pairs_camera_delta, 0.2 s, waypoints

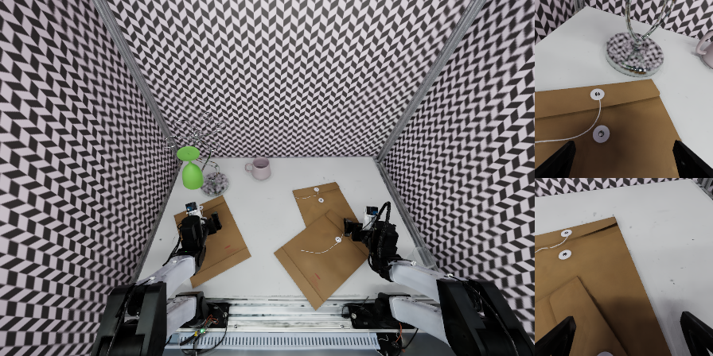R 378 183 801, 0 -37 93, 100 5 2, 94. L -260 166 802, -11 -35 93, 96 -29 0, 90. Camera 798, -1 -63 -78

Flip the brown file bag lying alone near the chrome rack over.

L: position x=-37 y=+3 z=+2 rotation rx=-11.4 ry=+0.6 rz=-20.9 grip=-22
